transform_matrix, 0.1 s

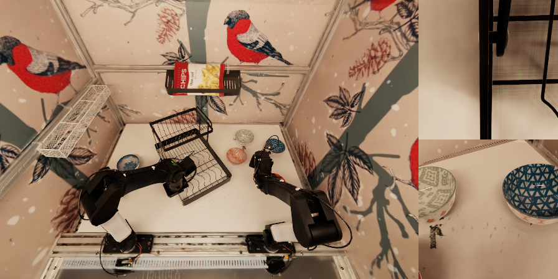R 380 -313 124, 85 -28 -44, -35 -93 -8, 40. L 219 120 51, 11 9 -99, 51 -86 -2, 3. Camera -139 -32 861, 65 -1 -76, 0 -100 1
right matrix: 0.386 -0.351 0.853 0.380 -0.222 -0.933 -0.283 -0.313 0.895 -0.080 -0.438 0.124; gripper: 0.040
left matrix: 0.854 0.509 0.106 0.219 0.502 -0.860 0.086 0.120 0.135 -0.020 -0.991 0.051; gripper: 0.003

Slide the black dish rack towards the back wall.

right matrix: 0.541 -0.406 0.736 0.377 -0.294 -0.912 -0.287 -0.289 0.788 -0.061 -0.613 0.117
left matrix: 0.715 0.695 0.082 0.246 0.680 -0.717 0.151 0.136 0.164 -0.052 -0.985 0.062; gripper: 0.000
